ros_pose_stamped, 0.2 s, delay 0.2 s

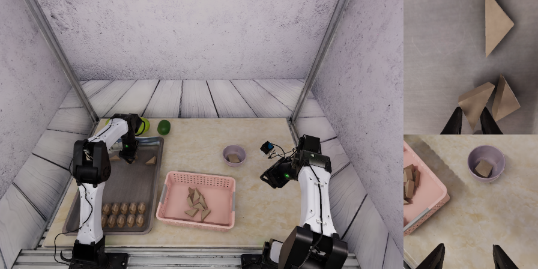R 266 -312 190, 43 37 -82, 64 -77 -1, 54. L 434 284 42, -7 17 -98, 100 -5 -8, 18. Camera -166 -79 887, 67 2 -74, 1 -100 -2
right_pose: {position: {x: 0.2662, y: -0.3119, z: 0.1904}, orientation: {x: -0.898, y: -0.325, z: -0.279, w: 0.104}}
right_gripper: {position: 0.0544}
left_pose: {position: {x: 0.4343, y: 0.2837, z: 0.0424}, orientation: {x: -0.724, y: -0.684, z: -0.032, w: 0.085}}
left_gripper: {position: 0.0182}

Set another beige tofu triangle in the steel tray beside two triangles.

right_pose: {position: {x: 0.2663, y: -0.3118, z: 0.1906}, orientation: {x: -0.898, y: -0.324, z: -0.279, w: 0.104}}
right_gripper: {position: 0.0554}
left_pose: {position: {x: 0.4381, y: 0.2840, z: 0.0253}, orientation: {x: -0.722, y: -0.687, z: -0.039, w: 0.073}}
left_gripper: {position: 0.0162}
